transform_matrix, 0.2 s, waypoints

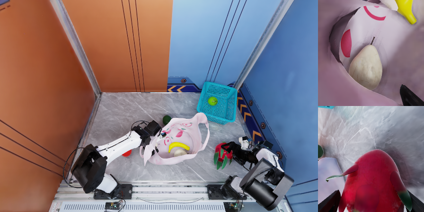R 205 -357 66, 49 42 -76, -36 -70 -62, 94. L 231 118 85, 22 -9 -97, -86 -50 -15, 92. Camera -124 66 905, 63 -1 -78, 0 -100 1
right matrix: 0.790 -0.362 0.495 0.205 -0.582 -0.698 0.418 -0.357 0.194 -0.618 -0.762 0.066; gripper: 0.094
left matrix: 0.468 -0.856 0.218 0.231 -0.864 -0.495 -0.091 0.118 0.186 -0.145 -0.972 0.085; gripper: 0.092

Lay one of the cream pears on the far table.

right matrix: 0.802 -0.337 0.493 0.201 -0.559 -0.713 0.423 -0.359 0.209 -0.615 -0.760 0.080; gripper: 0.095
left matrix: 0.438 -0.868 0.233 0.241 -0.871 -0.474 -0.129 0.118 0.223 -0.147 -0.964 0.074; gripper: 0.093
